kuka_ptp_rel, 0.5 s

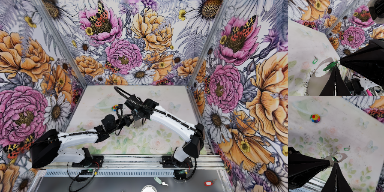R joints 55 88 91 -68 20 22, 244 -49 242, 51 12 -85, 44 -89 13, 2. L joints -52 74 29 40 4 -47, 238 -21 218, 56 -82 -10, -52 -44 73, 2. Camera -149 -83 875, 65 1 -76, 0 -100 0

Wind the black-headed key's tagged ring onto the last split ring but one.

R: PTP_REL {A1 -1.32, A2 -0.14, A3 0.28, A4 -0.14, A5 -2.65, A6 -1.24}
R: GRIP(0.0)
L: PTP_REL {A1 -0.84, A2 0.23, A3 -0.87, A4 2.70, A5 -2.06, A6 16.33}
L: GRIP(0.0)
